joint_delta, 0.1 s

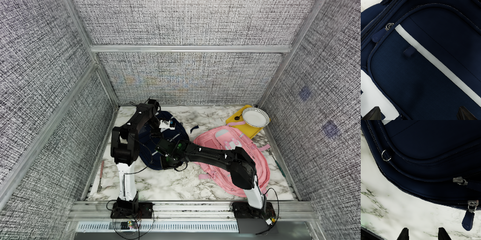R joints 64 120 100 -50 -4 50, 201 137 92, 9 33 -94, 27 -92 -30, 29. L joints -9 121 102 -65 20 84, 416 172 103, 5 -36 -93, -99 8 -8, 76. Camera -127 65 886, 64 0 -77, 0 -100 0

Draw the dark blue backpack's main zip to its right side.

R508522522466512557499 L478546514454544564501
